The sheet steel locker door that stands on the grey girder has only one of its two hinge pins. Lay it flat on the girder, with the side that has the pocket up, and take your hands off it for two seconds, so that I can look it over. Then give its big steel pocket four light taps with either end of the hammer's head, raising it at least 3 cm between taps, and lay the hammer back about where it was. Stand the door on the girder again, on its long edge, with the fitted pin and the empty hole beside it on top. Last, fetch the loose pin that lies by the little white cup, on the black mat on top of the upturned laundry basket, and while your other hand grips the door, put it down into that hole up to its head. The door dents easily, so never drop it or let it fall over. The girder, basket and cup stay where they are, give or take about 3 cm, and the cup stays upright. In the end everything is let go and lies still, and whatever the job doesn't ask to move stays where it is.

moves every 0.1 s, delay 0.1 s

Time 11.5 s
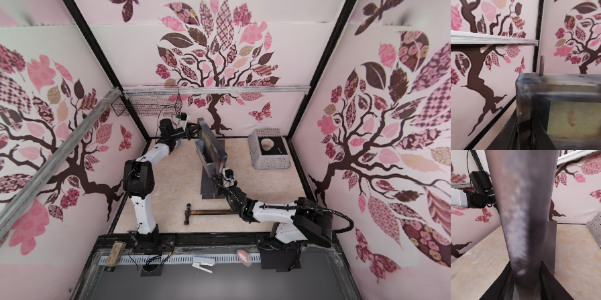C549 R490670350454509588588517544033 L464646424590502544544500410018

R509465495500480528490 L488460481504484514490
R509465496500481527490 L489459481504484513490
R508465496499481526490 L489460482504485512490
R508465496499481526490 L489459483504485512490
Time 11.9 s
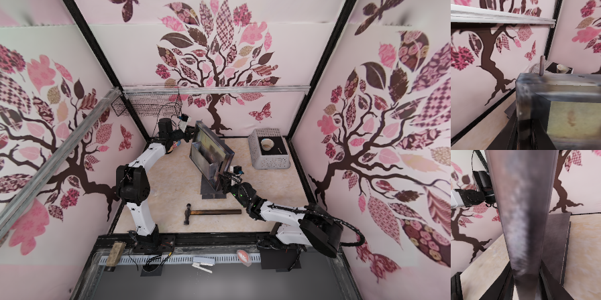C549 R494671351438510578575536555033 L459651422579523557559499419018

R508466496499481525490 L491459484503486511490
R508466496499481525490 L492458485503486510490
R508466497498481525490 L493455487504487509490
R507466499498482524490 L494451489505487509490
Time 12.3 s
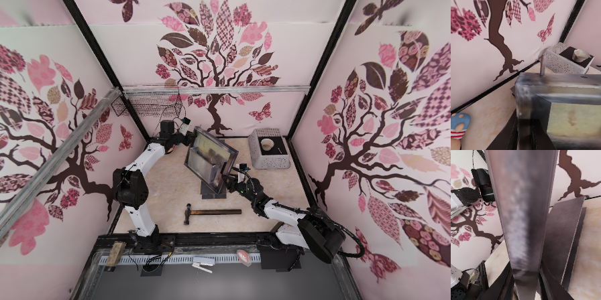C549 R498675352426513565561554558033 L454661419562545564573497431018

R506467500498482524490 L495449491505488508490
R506469501498483523490 L496450493505488508490
R507472502496484522490 L497455495503489507490
R507476503494484520490 L498461497502489506490
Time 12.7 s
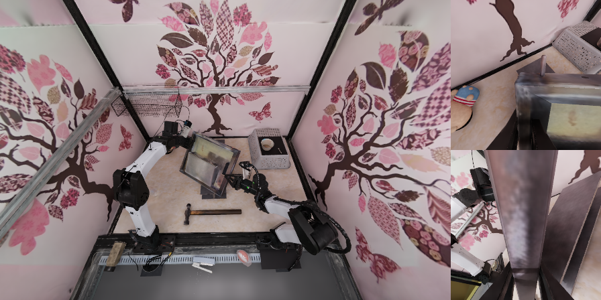C549 R502678354415511551543570556033 L449667415544564563583498444017

R508481505492485518490 L499470499500489505490
R508486507489485517490 L499481503497489504490
R508490509487485515490 L499489504495489503490
R508491511486485514490 L499491505494489502490
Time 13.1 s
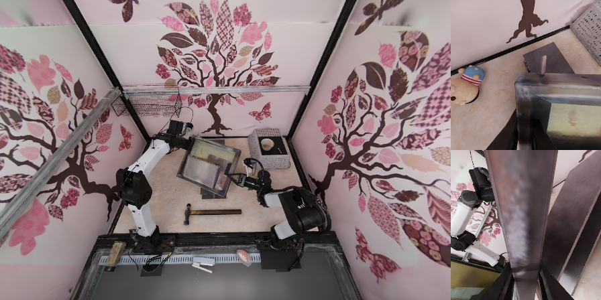C549 R505681355408508539528581551033 L447672412529576558589501454017

R508492512485486513490 L498493505494489502490
R508493513484486512490 L499495505493489502490
R508495514483486511490 L499499505492489501490
R509497515481487510490 L500503504490489501490
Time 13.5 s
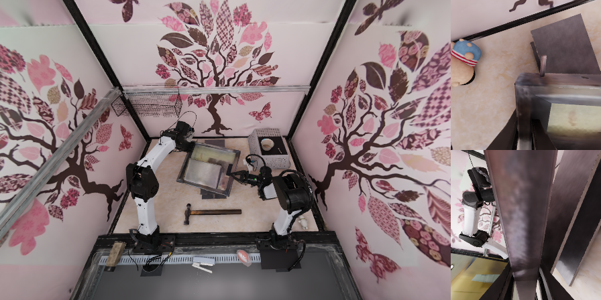C549 R508687360404506526515592535033 L444683410515588544594501466017

R508501513482488508490 L500508503490490500490
R507503511483490507490 L501509502492491499490
R505500507487492505490 L501504502495493498490
R503499505491494504490 L503500503498496497490
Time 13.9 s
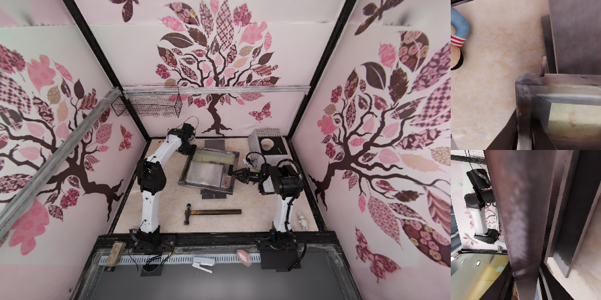C549 R512693366401503513505599514033 L442695407505596526597501478017

R502497504494496503490 L504495507501497497490
R502497505496498503490 L506494508502499497490
R502497505496499502490 L506494508503499497490
R501493504497499502490 L506489509504500496490
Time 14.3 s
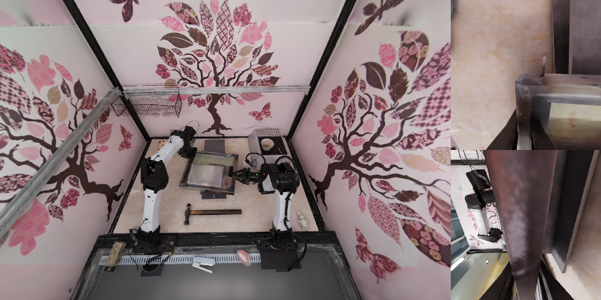C549 R513697366400502509503600505033 L441701405502598519598502481017

R501493504 L506487510505500496490
R501495503497500502490 L506488509505500496490
R501497502496500501490 L507491509505501496490
R501499502496500501490 L507493508505501496490
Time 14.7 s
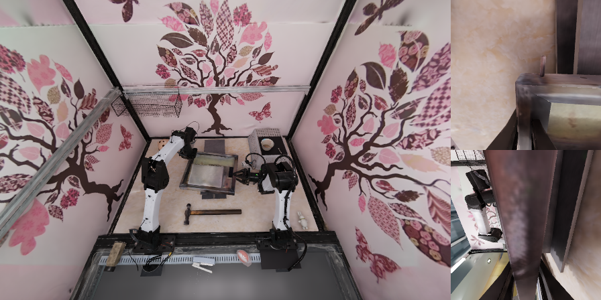C549 R513699367400502508502600504033 L441703405501599517598502482017

R501500502495501501490 L507494508505501496490
R500500502495501501490 L507493509505501496490
R500499502495501501490 L507493509505501496490
R500499502494501501490 L507493509505501496490
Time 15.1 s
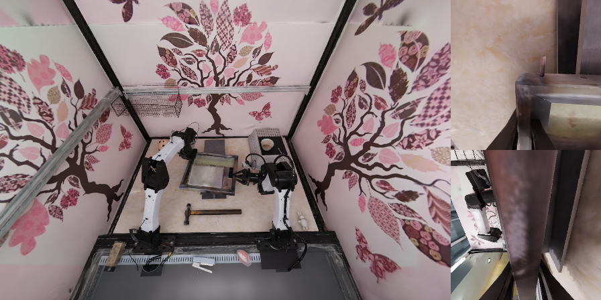C549 R513700367400502508502600504033 L441704405501599517598502482017

R500498502494501501490 L507492509505501496490
R500498502494501501490 L507492509505501496490
R500498502494501501490 L507492509505501496490
R500497502494500501490 L507492509505501496490
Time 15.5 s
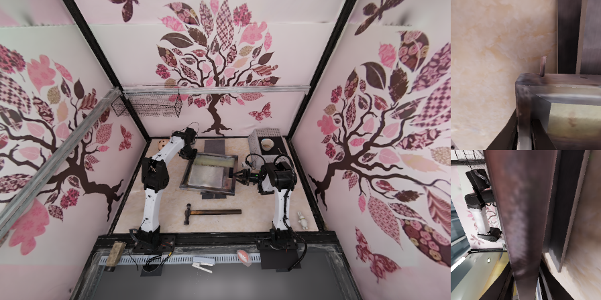C549 R513700367400501508502600504033 L441704405501599517598502482017

R500498501494500501490 L507493509505501496490
R500497501494500500490 L507493509505501496490
R500498501494500500490 L506493508505501496490
R500498501495500500490 L506493508504501496490
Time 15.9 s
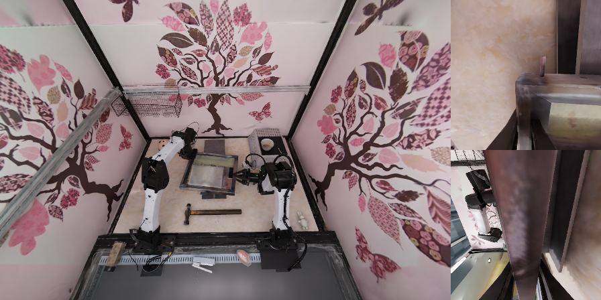C549 R513700367400501508501600504033 L441704405501598517598502482017

R500499500495500500490 L506493507504501497490
R500499499495500500490 L506493506503501497490
R500500498496500500490 L505494504502501497490
R500500498496500500490 L504494503502501497490
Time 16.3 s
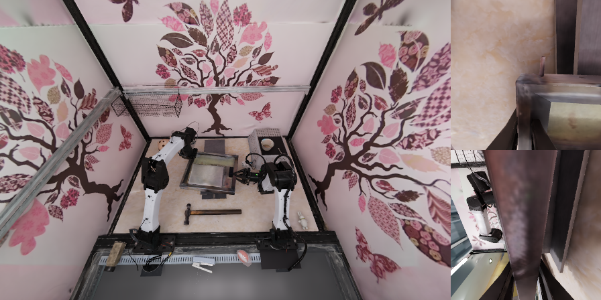C549 R513699368400501508501600502033 L441704406502598519598502482017

R500501498497500500490 L504494503502501497490
R500502498 L505494503
R500503498 L504495503
R500503498 L504495502
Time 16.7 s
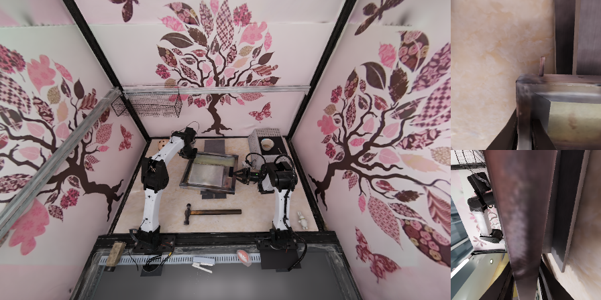C549 R513698368400501508501600501033 L441704407503598520598501482018

R500504497 L502495500
R500504498 L501496499
R500503498 L500496499
R500503499 L500496499
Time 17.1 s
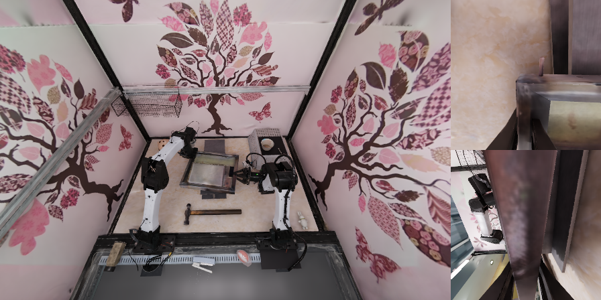C549 R514698368400501509501600500033 L442703407504598521598500481018

R500503499 L501496498
R500504499 L500498499
R500505499 L500500499
R499506499 L500502499
R499506499 L500503499
R500506499 L500503499
R500506499 L500503499
R499506500 L500502499
R499506500 L500502499
R500506500 L500502499
R500505500 L499502499
R499504500 L499502499
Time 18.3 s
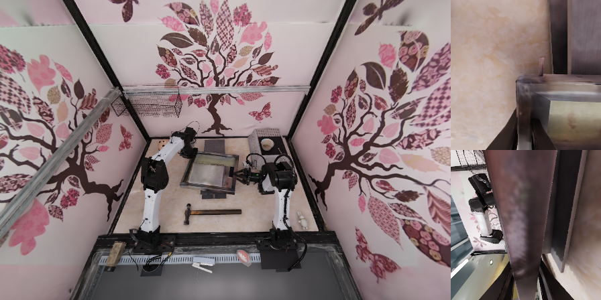C549 R514699368400501510501600501033 L442704407505598521598499480018

R499503500 L499502499
R499503500 L500502498
R500503500 L500502499
R500502500 L499502499
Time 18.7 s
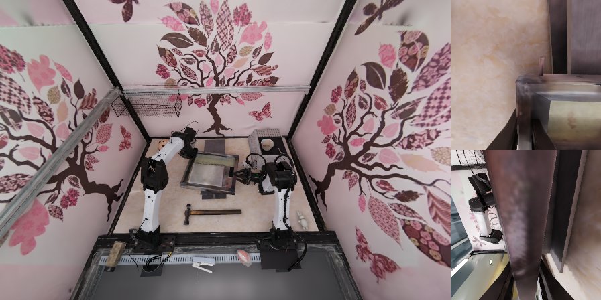C549 R514699368400501510501600502033 L442704407505598521598499480018

L499501499
L499501499
R499503499499500499490 L499503498500499501490
R500505499500500498490 L499505498501499500490
R500505499 L499505499
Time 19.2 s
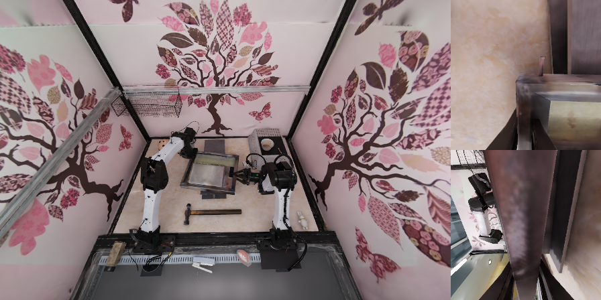C549 R514700368400501510501600503033 L442704407505598521598499480018

R499503499 L498504499
R499503499 L498504499
R500503499 L498504499
R500503499 L498504499
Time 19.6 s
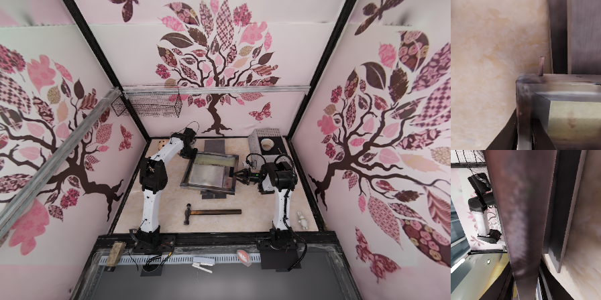C549 R514700368400502509502600504033 L442704407506597523598498481018

R500503499 L498504499
R500503499 L498503499
R500503499 L498503499
R500503499 L498504499
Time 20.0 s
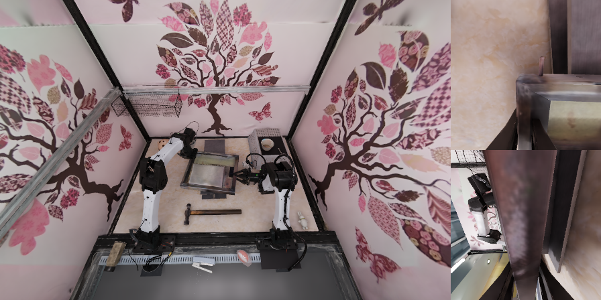C549 R514700368400502509502600504033 L442704407506597523598498481018

R500503499 L498503499
R500503499 L498503499
R499503498 L498503499
R500503499 L499503499
R500503499 L499503499
R500503499 L499503499
R499503499 L498503499
R499503498 L499503499
R500503499 L499503499
R500503499 L499503499
R500503499 L499503499
R499503498 L499503499
R500503499 L499503499
R500503499 L499503499
R500503499 L499503499
R499503498 L499503499
R500502499498500500528 L499501499499499501533
R500500499498500500528 L499500499499499501532
R500499499500500500525 L498500498499501502525
R500489500513500500500 L494501494497505505500
R500488501516500500500 L492502493497506506500
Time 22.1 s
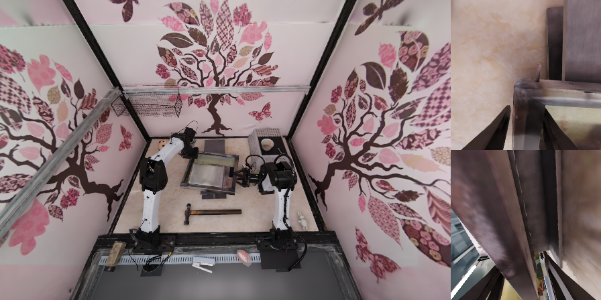C549 R514703367400503509502599486061 L444704409509596526599494487049

R500488501517500500500 L491502492497507507500
R500488501518500500500 L491502492496507507500
R500488501518500500500 L491502492496507507500
R500488501518500500500 L492502493497507506500
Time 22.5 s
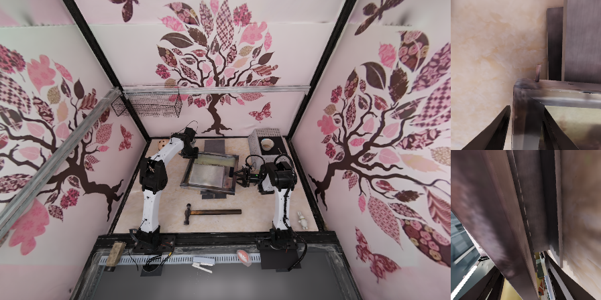C549 R514703367400503508502599485061 L444704408509596525599494487049

R500488501518500500500 L493502495498506505500
R500488501518500500500 L495502497499504503500
R500488501518500500500 L497501499499502502500
R500488501518500500500
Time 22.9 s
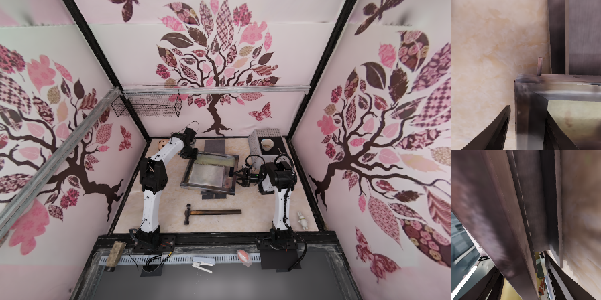C549 R514703367400503508502599485061 L443704407506597523598498482049

R500488501518500500500
R500488501518500500500
R500488501518500500500
R500488501518500500500
R500488501518500500500
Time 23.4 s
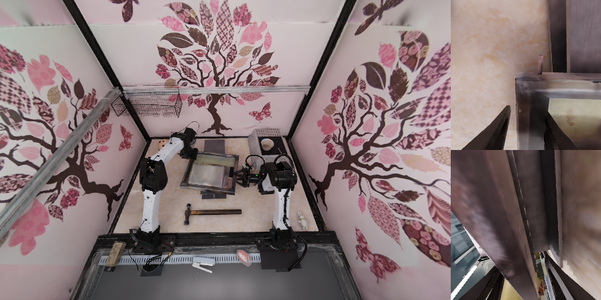C549 R514703367400503508502599485061 L442703407505597523598499481049

R500488501518500500500 L500502500
R500488501518500500500 L500503500
R500488501518500500500 L500503500
R500488501518500500500 L501503500
R500488501518500500500 L501503500
R500488501518500500500
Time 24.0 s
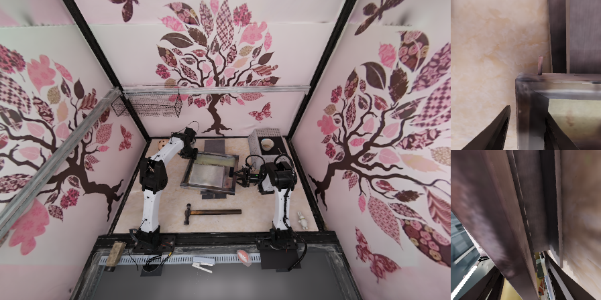C549 R514703367400503508502599485061 L442704407505597523598499481049

R500488501518500500500
R500488501518500500500
R500488501518500500500
R501483501518503498516 L500493498
R503478501519505496516 L500485496502500500500
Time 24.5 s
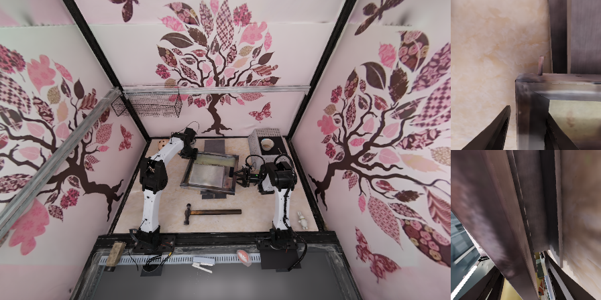C549 R514703367400503508502599484065 L442704407505597523598499481049

R510475499522508494508 L498471492503500499514
R518471501527510493500 L496457489504500499514
R519475503529509494500 L495453487505500499508
R525479501530511490500 L487447485505501499506
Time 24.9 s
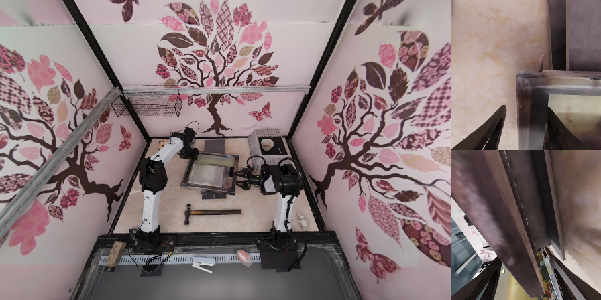C549 R515701364401509513505597476076 L442701406505597522598499482062

R528480498531512486500 L478448483505501499505
R525478498532510486500 L478458484504501500500
R519478502533506483500 L469465482
R515482503532503481500 L465473478
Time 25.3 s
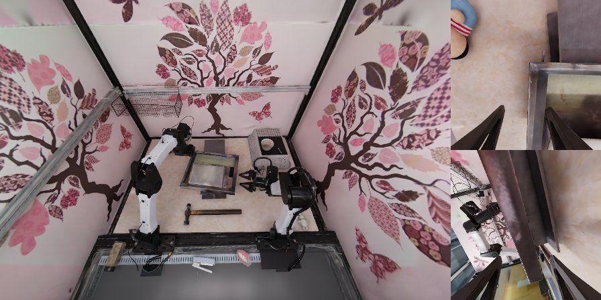C549 R522698360404516523511597479076 L438690404506596527598499482067

R513482503531501481500 L465478478
R511474504535498479500 L476481484
R508469504537494476500 L490484489500503499500
R505464499539490475500 L500489490500504499500
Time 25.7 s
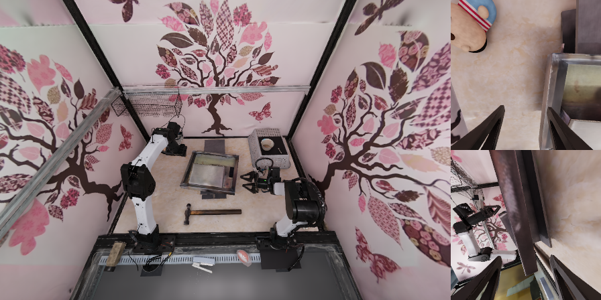C549 R524696356408529526526595484076 L427685400504596528599500484067

R503463495538487474500 L501490491500503498500
R499467488537484475500 L502490492501503498500
R497469484536482475500 L502490492501503499500
R497472483536480477500 L502490493
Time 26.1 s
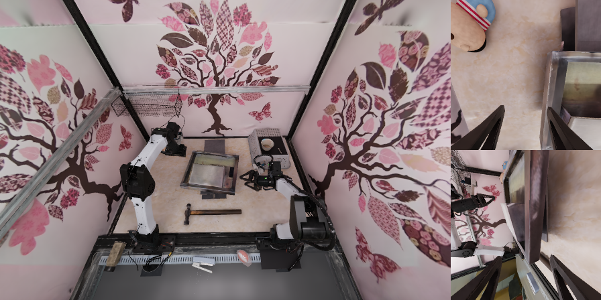C549 R524688352413544522545589502076 L427685399505596527598500483067

R497472483536479478500 L501491496
R496475486537478480500 L500496498
R495477487538477481500
R494479491539476483495
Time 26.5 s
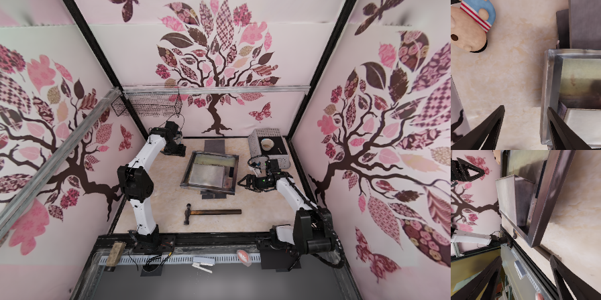C549 R522683342419557512558579520076 L427682398506596528598499481067

R492480495540476484495
R489482500540476486500
R486484504541475487500
R482485509541475489500
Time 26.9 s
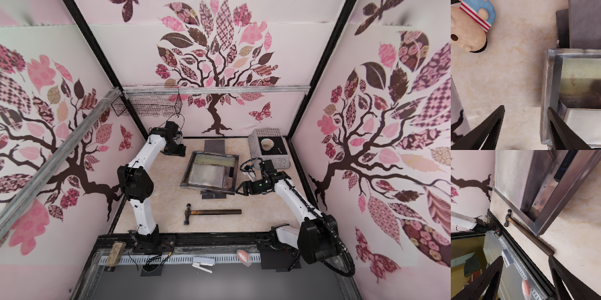C549 R520683335426567504562567539072 L427682398506596528598499481067

R478485512541475491500
R473486514541474493495
R469486515540474495495
R465487516539473497500
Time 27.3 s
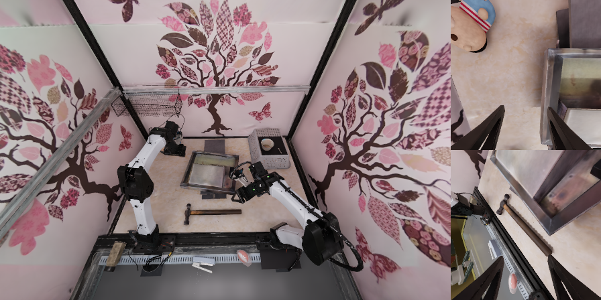C549 R515685329435576497559553562070 L427682398506596528598499481067

R461487516538473498500
R458487514537472500500
R456487512536472501500
R453490512534472503495
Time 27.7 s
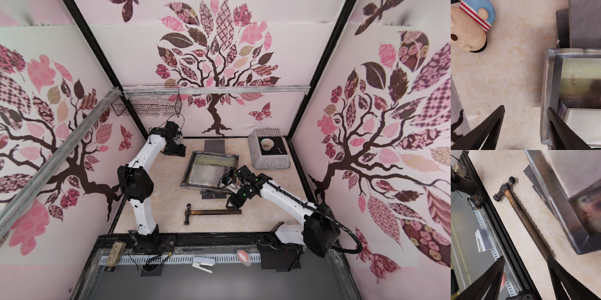C549 R507689324446584491546538580068 L427682398506596528598499481067

R450492512533472504495
R459488518529478508500
R457491521528479510500
R453494521527479511500
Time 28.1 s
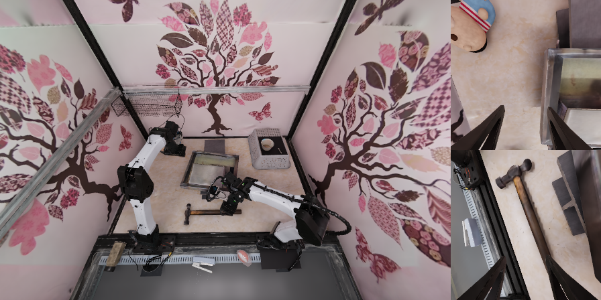C549 R499695319458590489527525593063 L427682398506596528598499481067

R448498519526478511500
R448498519524479512500
R452493523523482515500
R455489525522484516500
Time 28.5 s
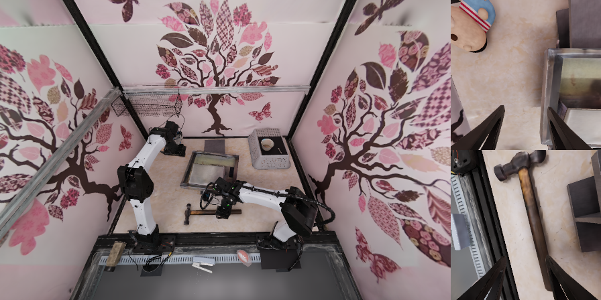C549 R493702318464593488517519597063 L427682398506596528598499481067

R458487524521485517500
R459485523519486517500
R461484522518487517500
R462483522518487516500
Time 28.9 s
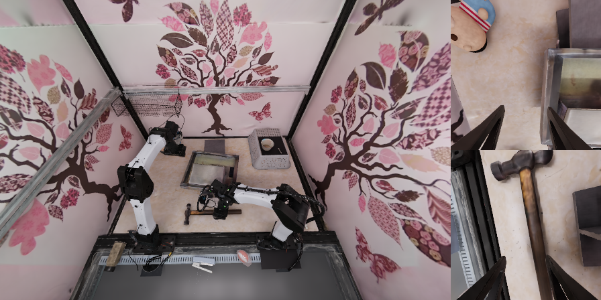C549 R489707319466593489510515598063 L427682398506596528598499481067

R462482521518487516500
R463482521517488516500
R463482520517488516500
R465481520517488516500
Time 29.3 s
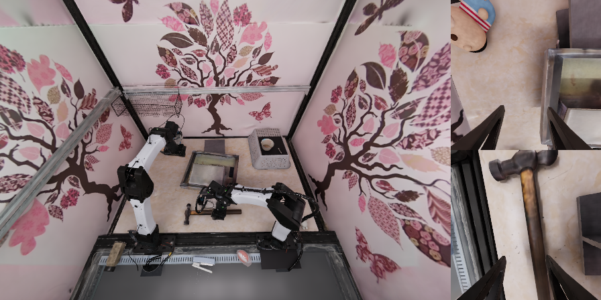C549 R487709319467594490508514599063 L427682398506596528598499481067

R466478520516489517500
R468476521516490517500
R469476521516490517500
R469476520515490516500
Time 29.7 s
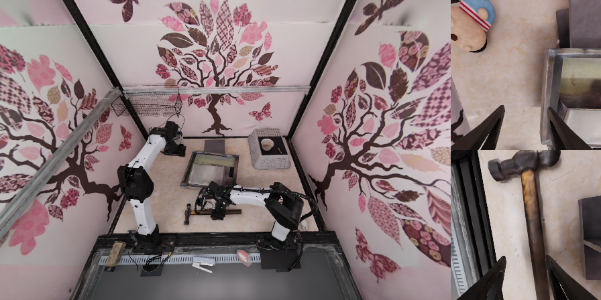C549 R486710319467594490506513599063 L427682398506596528598499481067

R470476520515490516500
R472477519514491515500
R476482516512492513500
R482485512510494511500
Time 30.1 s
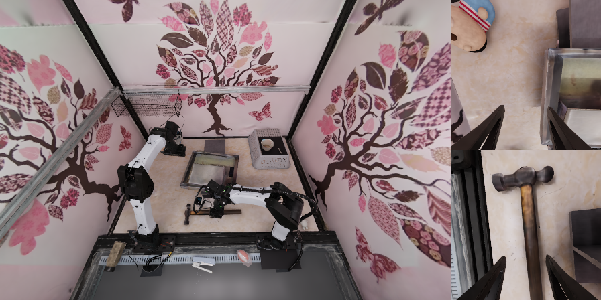C549 R482708322462592494501507600063 L427682398506596528598499481067

R486487509507496509500
R490490507505498507500
R494494504503499504500
R497498501
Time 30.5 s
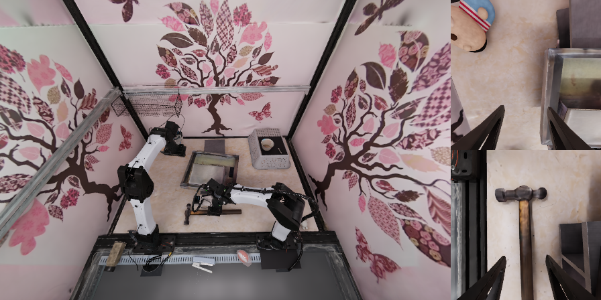C549 R479705324455589499496500600063 L427682398506596528598499481067

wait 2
R502502500
R502501500
R501501499
R501501499
R501501499
R501501499
R501501499
R502501499
R502501500
R501501499
R501501499
R496507499
R491512499
